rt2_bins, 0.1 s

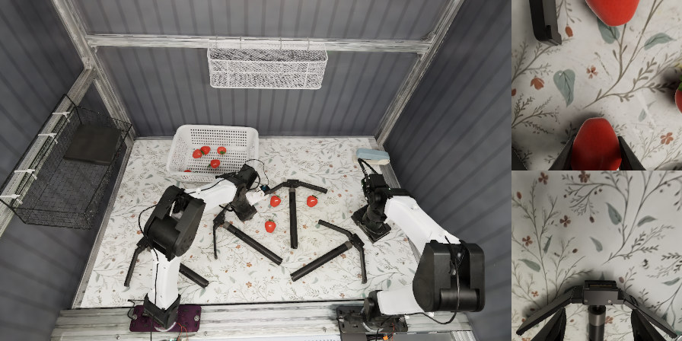R 253 -330 85, 7 -15 -99, -88 -48 1, 58. L 347 74 21, 13 -22 -97, -83 -55 2, 36. Camera -122 60 912, 60 -2 -80, 0 -100 2

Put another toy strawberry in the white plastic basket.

0 128 128 128 128 128 128 95 128 135 142 130 131 142 181
